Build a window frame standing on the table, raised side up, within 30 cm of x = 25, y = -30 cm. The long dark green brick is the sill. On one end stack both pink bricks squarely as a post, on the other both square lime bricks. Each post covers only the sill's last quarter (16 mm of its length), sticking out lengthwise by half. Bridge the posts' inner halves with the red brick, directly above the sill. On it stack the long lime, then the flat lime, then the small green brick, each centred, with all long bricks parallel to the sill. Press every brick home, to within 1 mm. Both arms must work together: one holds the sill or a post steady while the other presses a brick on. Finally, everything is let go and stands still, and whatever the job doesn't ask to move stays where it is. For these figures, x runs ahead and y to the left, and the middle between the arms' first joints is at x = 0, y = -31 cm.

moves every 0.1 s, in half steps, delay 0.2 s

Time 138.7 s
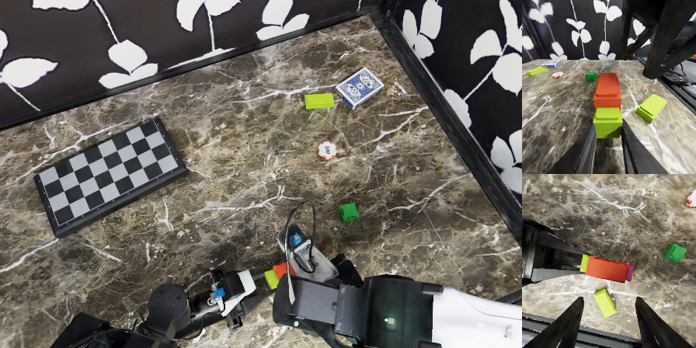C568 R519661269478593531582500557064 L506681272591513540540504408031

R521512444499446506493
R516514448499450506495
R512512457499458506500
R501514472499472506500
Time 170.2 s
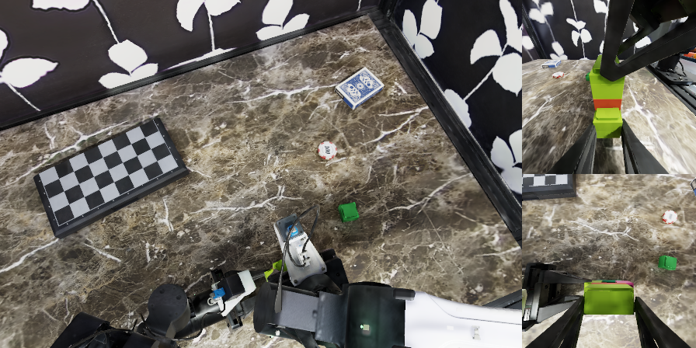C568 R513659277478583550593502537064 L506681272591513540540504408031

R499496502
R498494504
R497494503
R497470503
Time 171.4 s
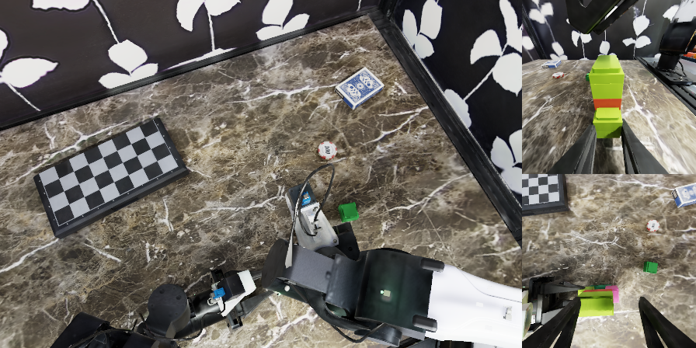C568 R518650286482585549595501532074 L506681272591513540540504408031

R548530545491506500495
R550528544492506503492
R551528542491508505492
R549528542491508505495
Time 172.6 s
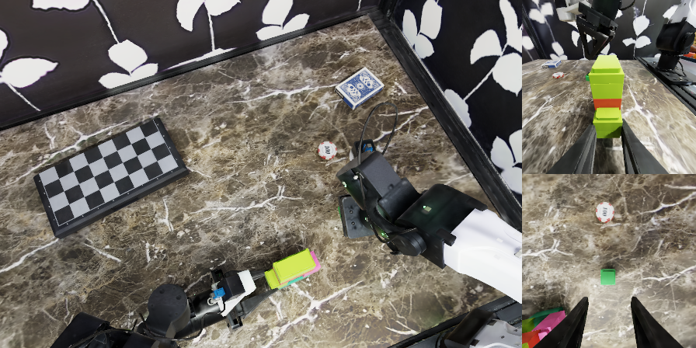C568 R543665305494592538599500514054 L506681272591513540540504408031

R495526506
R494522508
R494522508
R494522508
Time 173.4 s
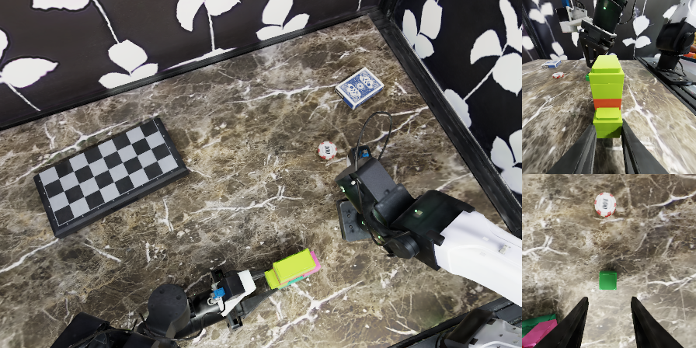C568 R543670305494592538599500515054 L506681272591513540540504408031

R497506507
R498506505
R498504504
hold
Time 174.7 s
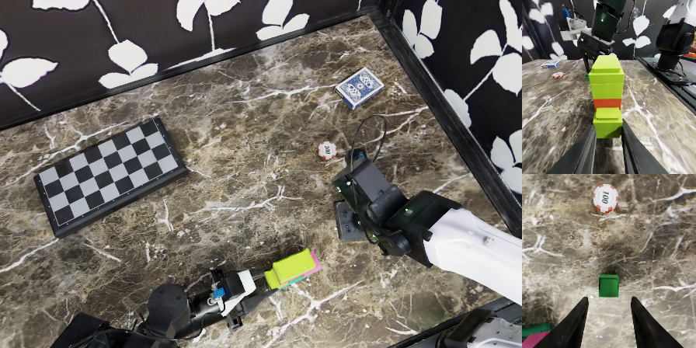C568 R543675306494593537599501515054 L506681272591513540540504408031

R497518507
R495514506
R495514506
R496516505
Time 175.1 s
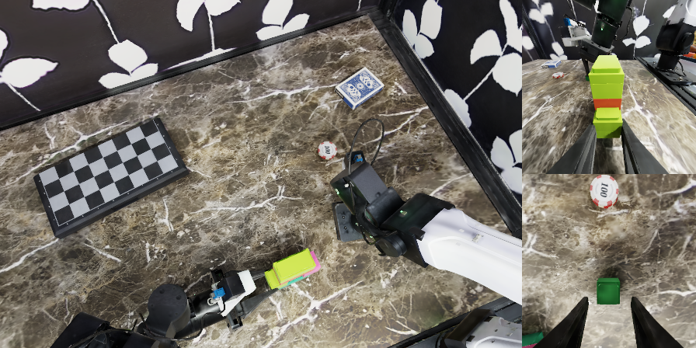C568 R543679306494593537599501514054 L506681272591513540540504408031

R498518505
R498510505
R498504505
R496500505
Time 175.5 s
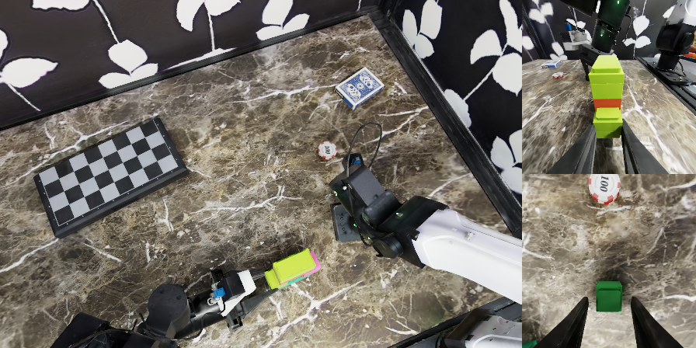C568 R542682307494593537599501514054 L506681272591513540540504408031

hold
hold
hold
hold
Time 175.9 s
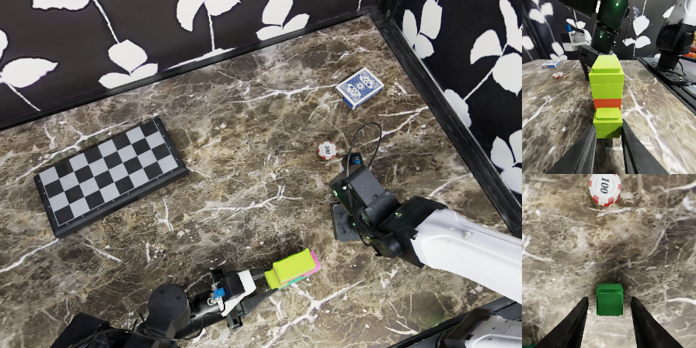C568 R542682307493592538599502514054 L506681272591513540540504408031

R500500500500500500465
R500500500500500500465
R500500500500500500481
R500498500500500500490
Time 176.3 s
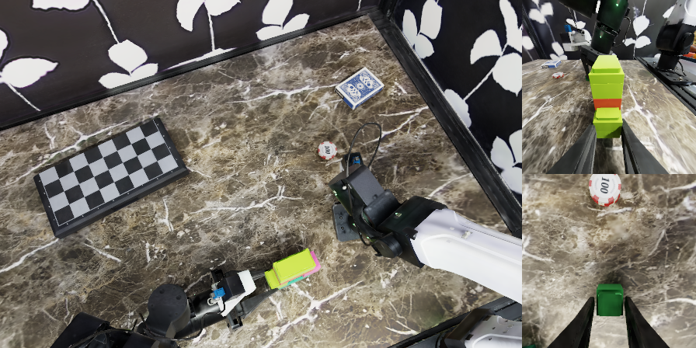C568 R542682307493592538599502514034 L506681272591513540540504408031

R500498500500500500490
R500500500500500500490
R500468500
R500438500
R489400491502498501490
R476372485503496503490
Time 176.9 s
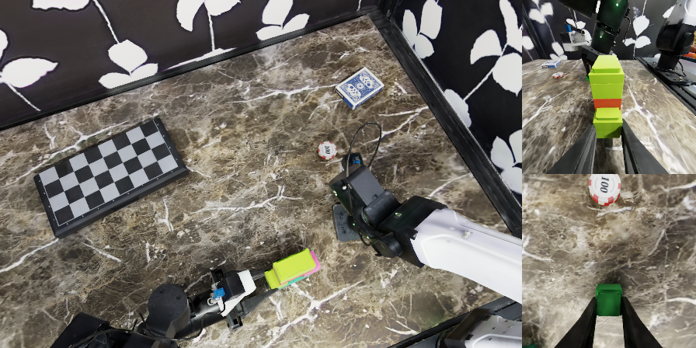C568 R542681307494593537599501514030 L506681272591513540540504408031

R460370458502492501490
R451384432497488497490
R448398416494488493490
R452402415495490491490
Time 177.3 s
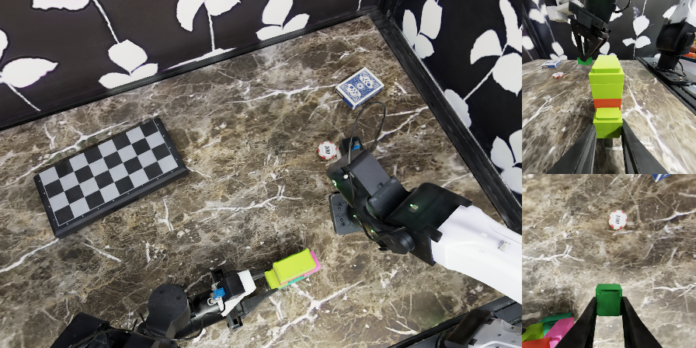C568 R536663305488591540598504519030 L506681272591513540540504408031

R455424423499494493490
R458446431501494494490
R463472440500496491490
R479484462500500491490
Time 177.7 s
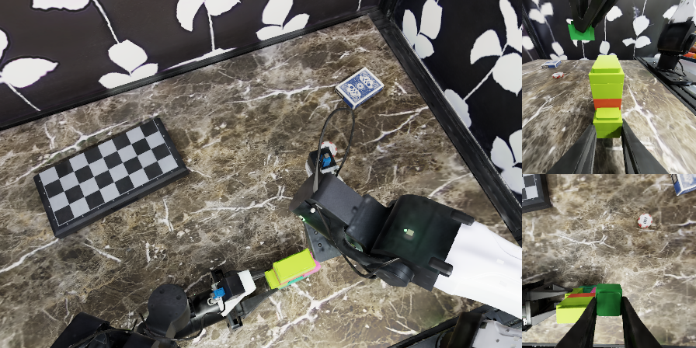C568 R523649292483591537595505531030 L506681272591513540540504408031

R478490471502502495490
R480496476505502498490
R475498473505498498490
R475498478
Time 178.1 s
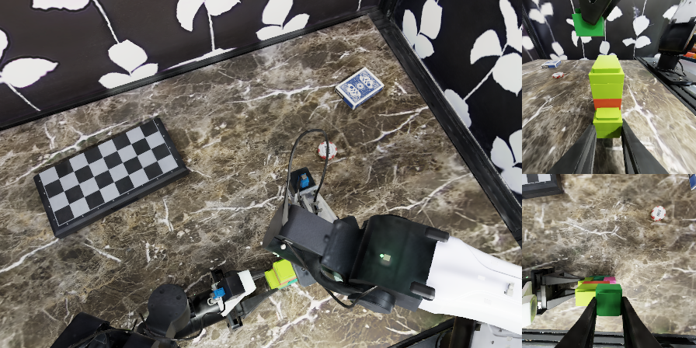C568 R518649284485593534594503534030 L506681272591513540540504408031

R478494486506500501490
R482492492507502503490
R486492496506502505490
R488496497506504505490
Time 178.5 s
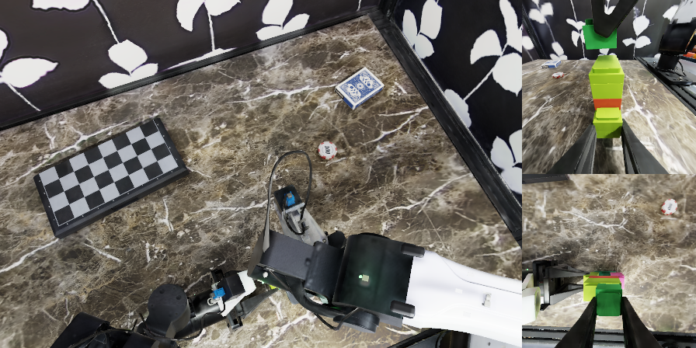C568 R514651280486593533593501537030 L506681272591513540540504408031

R493502497507504503490
R495508496506502501490
R498512495505502498490
R501506498505504498490
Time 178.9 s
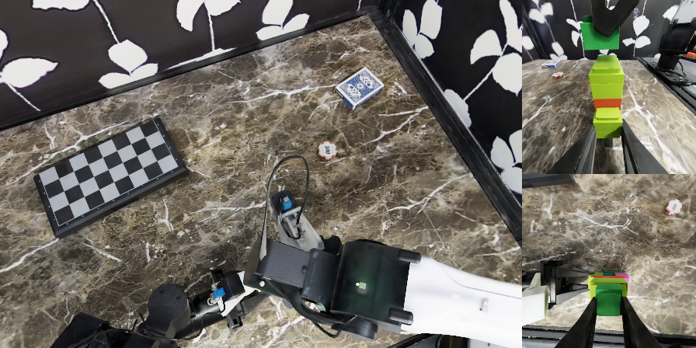C568 R513651278484593533593503537030 L506681272591513540540504408031

R500502500507504499490
R503498503507504499490
R503498503505502498490
R505498504
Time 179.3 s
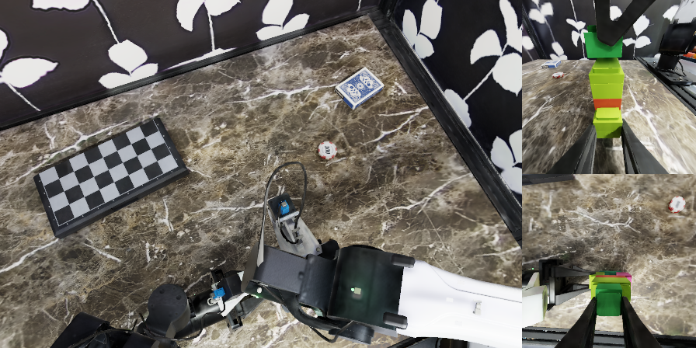C568 R512653278484593534593503537030 L506681272591513540540504408031

R505498504
R504498502
hold
hold
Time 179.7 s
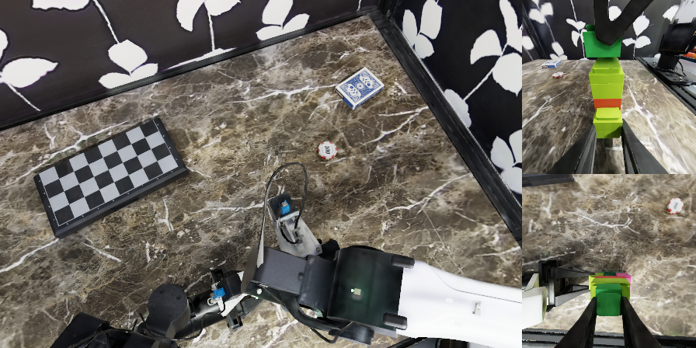C568 R512652278484592535593502536030 L506681272591513540540504408031

hold
hold
hold
hold
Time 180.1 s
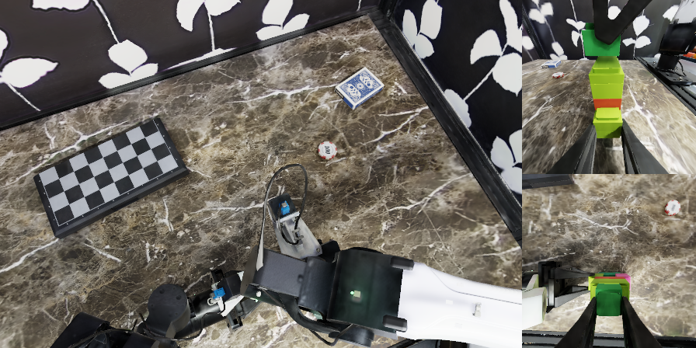C568 R512652278485592536593501536030 L506681272591513540540504408031

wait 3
R501504498499502502490
R502508495499506502490
R502510495
R499512497
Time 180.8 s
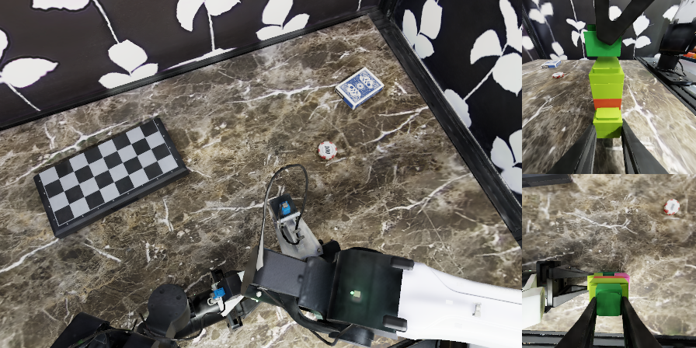C568 R513653278485592536593501536030 L506681272591513540540504408031

R497508501
R497504503
R495502502
R495500502
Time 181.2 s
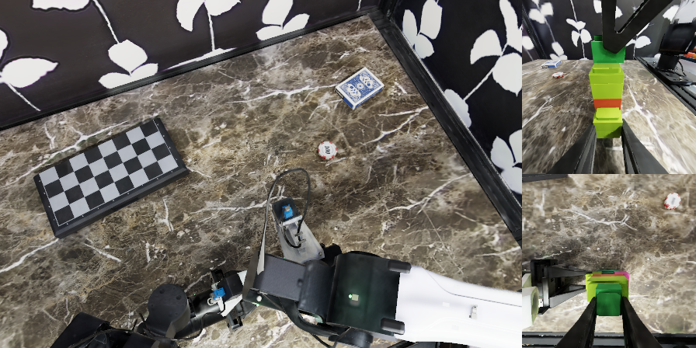C568 R513654277487593535594501534030 L506681272591513540540504408031

R495500502
R497500503
R497500503
hold
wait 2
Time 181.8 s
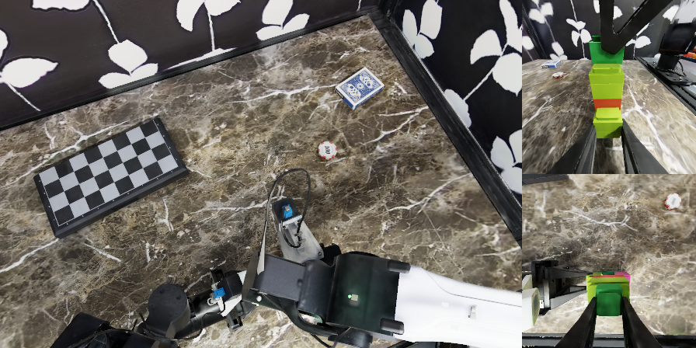C568 R513654277486592536594501534030 L506681272591513540540504408031

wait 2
R503504497499496497490
R504508495499494497490
R508516492496494494490
R510524491494494493490
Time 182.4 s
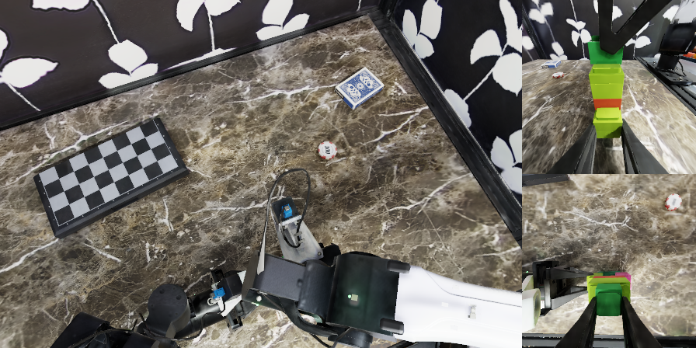C568 R513654277485592536594502534030 L506681272591513540540504408031

R512530488491494490490
R515538485490494489490
R515538485490494489490
R515538485490496489490
